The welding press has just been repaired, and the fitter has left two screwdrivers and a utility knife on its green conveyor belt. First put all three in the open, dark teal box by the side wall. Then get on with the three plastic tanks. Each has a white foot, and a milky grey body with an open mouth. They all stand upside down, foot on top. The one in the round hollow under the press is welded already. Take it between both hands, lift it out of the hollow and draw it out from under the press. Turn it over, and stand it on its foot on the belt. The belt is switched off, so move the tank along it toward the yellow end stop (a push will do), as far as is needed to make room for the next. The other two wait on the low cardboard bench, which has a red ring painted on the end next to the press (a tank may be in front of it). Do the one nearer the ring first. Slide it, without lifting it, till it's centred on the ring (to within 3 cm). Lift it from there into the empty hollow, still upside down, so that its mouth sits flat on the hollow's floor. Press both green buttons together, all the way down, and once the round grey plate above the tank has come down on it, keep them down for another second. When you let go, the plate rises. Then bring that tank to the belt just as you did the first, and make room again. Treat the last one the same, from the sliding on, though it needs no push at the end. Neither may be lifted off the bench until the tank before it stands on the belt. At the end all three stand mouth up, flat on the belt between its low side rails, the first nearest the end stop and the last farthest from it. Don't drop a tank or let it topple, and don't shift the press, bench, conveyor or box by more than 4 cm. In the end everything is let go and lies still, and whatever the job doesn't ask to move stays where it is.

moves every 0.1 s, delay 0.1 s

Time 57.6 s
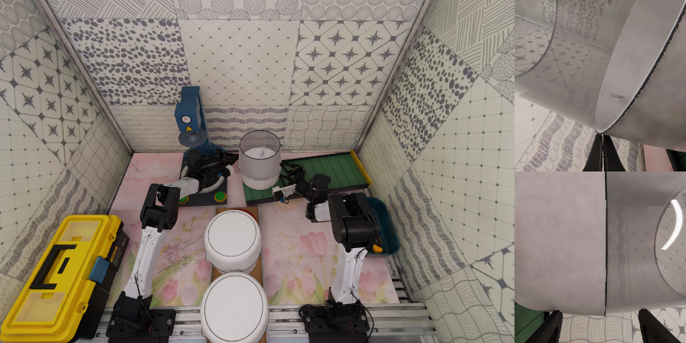C550 R530682407432502573497400500074 L489685427594489532520594471003

R463467484512485501500 L563496434503530502500
R463467484512485501500 L563496434503530502500
R463467484512485501500 L563496434503530502500
R464470483512485502500 L562498434504530502500
R464473482512485502500 L562500433504530501500
R464479481511485503500 L562506433504530501500
R465486480509485504500 L562512432503530501500
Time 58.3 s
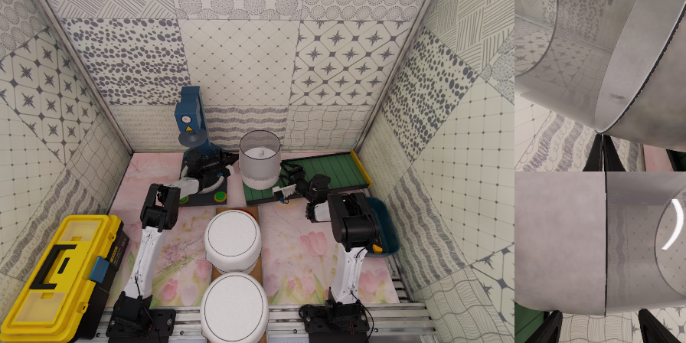C550 R530682407432501574497400499074 L489685426594489532521594471003

R465490478508484504500 L562516433502530502500
R465492477507484504500 L562517433502530502500
R464492476507484503500 L562516433502530502500
R464492477507484503500 L562516434502530502500
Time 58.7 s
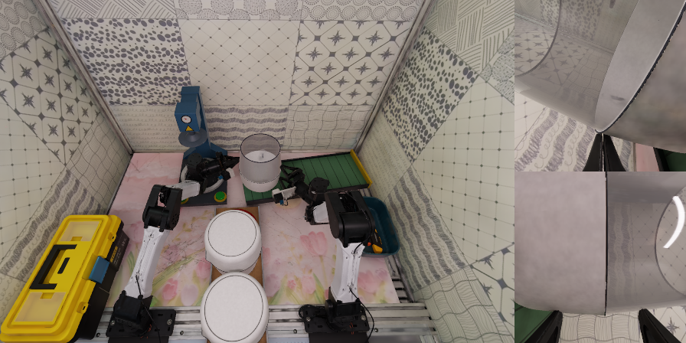C550 R530688407433502574498400500074 L489690426594489532521593469003

R464492478506484503500 L562515434502530503500
R465492478505484503500 L562513435501530503500
R464489478505484503500 L562510435501530503500
R464491478503484502500 L562512435500530503500
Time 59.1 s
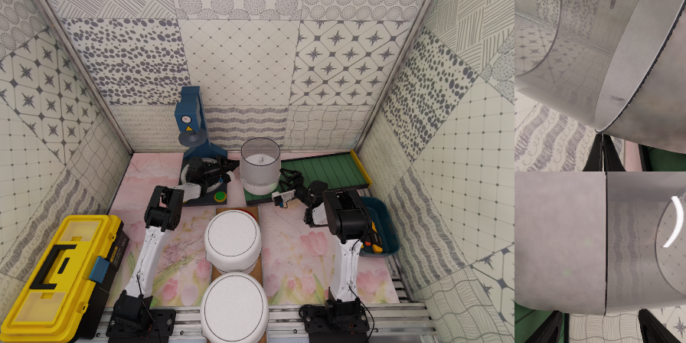C550 R530692407433503574498400502074 L489694426594489531521592468003

R464491478503484502500 L562512435500530503500
R464491478503484502500 L562512435500530503500
R464490478503484502500 L562512435500530503500
R464490478503484501500 L562512435500530504500
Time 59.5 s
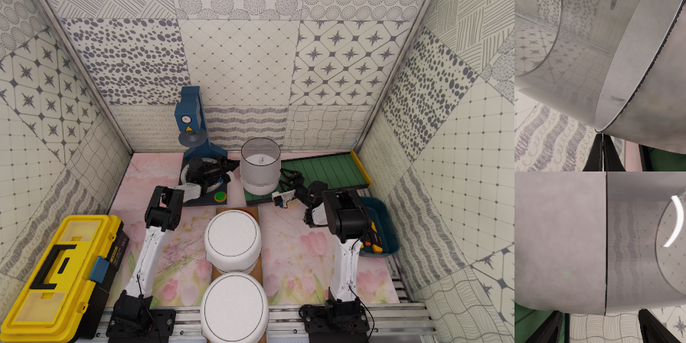C550 R530692407433502574499400502074 L489694426594489531521592468003

R464490478503484501500 L562512435500530504500
R464490478503484501500 L562512435500530504500
R464490478503484501500 L562512435500530504500
R464490478503484501500 L562512435500530504500
R473496482501488501500 L549513449499523503500
R483502486498491501500 L536515463497517503500
R493504490498496501500 L521513477497511502500
R503505494498500501500 L506512492497504501500
R508501489497499500500 L495504491497503505500
R514496485497499500500 L483497491498502508500
R515513479482505497492 L470494488500498509500
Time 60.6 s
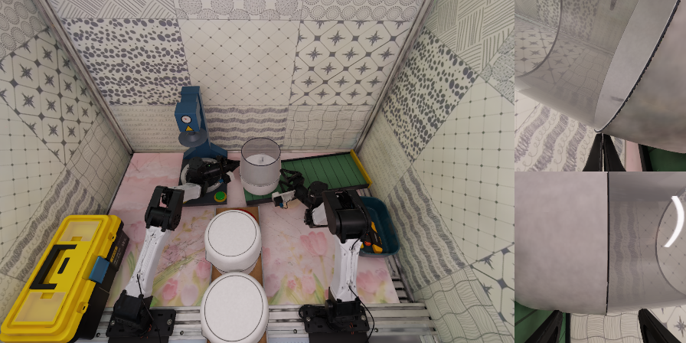C550 R530693406433503574499400503074 L489695425595490530520593468003

R516525477469513494492 L462489486503494508500
R510522465462516489480 L442483485500486506500
R506522455459517485485 L430479483496481505500
R500519444459514481478 L435477480476476496500
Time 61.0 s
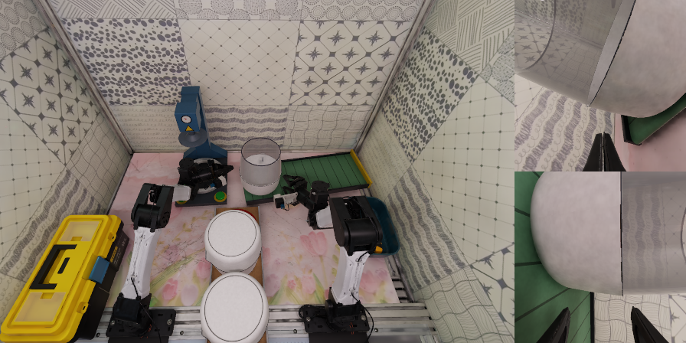C550 R534696401442525577495404527056 L477697418593500536514592464003

R502518441460513479485 L445476482459472488500
R505516441460515478478 L459483477447470480500
R506510443460517478486 L467490472442470476500
R502501446460525482483 L469495467441468474500
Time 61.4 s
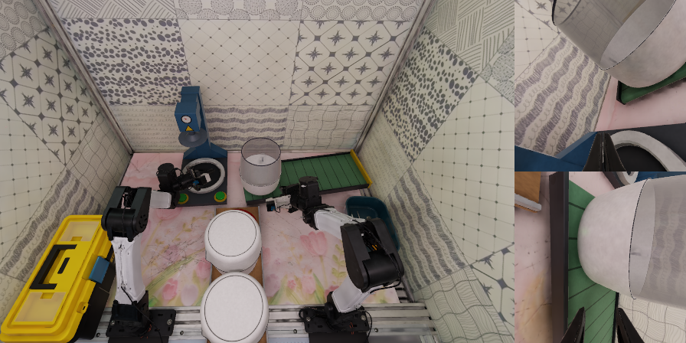C550 R530694387458558570482419557028 L460692410581510557534572439003

R500496445459534485489 L469498465441466473500
R489488459468539484486 L470500460443464473500
R481483473477542482492 L470502457444462473500
R463493495492542488492 L476508447443464473500
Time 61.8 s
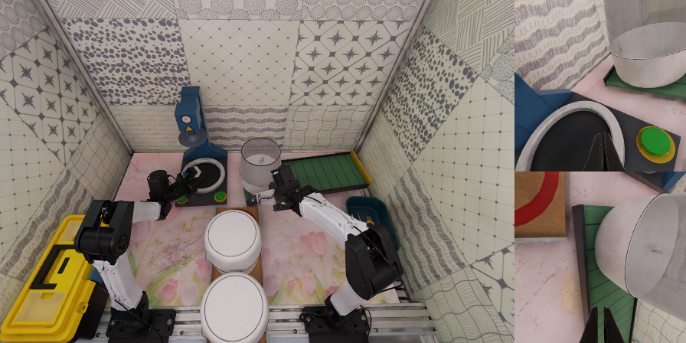C550 R519685379482580557489440580005 L452690398565527571568521429003

R453501511505543494500 L483513438443466474500
R450509525515540498500 L490514421440474473500
R448508539521537501500 L494513408437481471500
R462509547524526500500 L496510403437484469500
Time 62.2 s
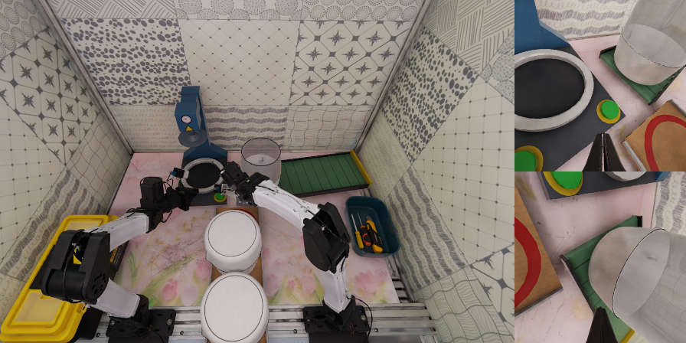C550 R495687384505578562511438577000 L449688380555548568583469454003

R474509550524516497500 L501509402437485468500
R490513548521512495500 L503511403437484470496
R493512551521511496500 L506510405437484471500
R500510544516509498500 L507509411441484473500
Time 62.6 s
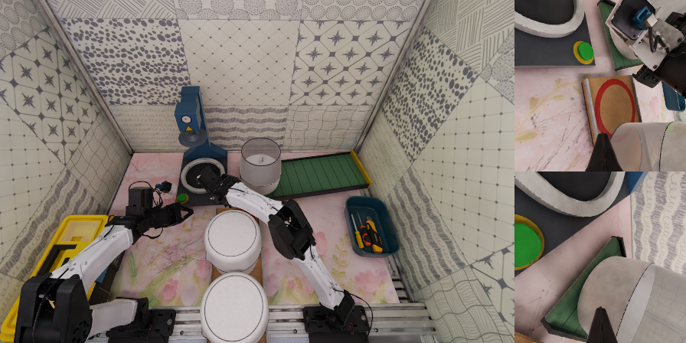C550 R482695398517564575521423561000 L449685355563561548572430493000

R509507537512507499500 L506507417444483476500
R521500528508505500500 L505506434457487482500
R527494524507503501500 L503503450469490486500
R534494519505501501500 L501503472484494492500
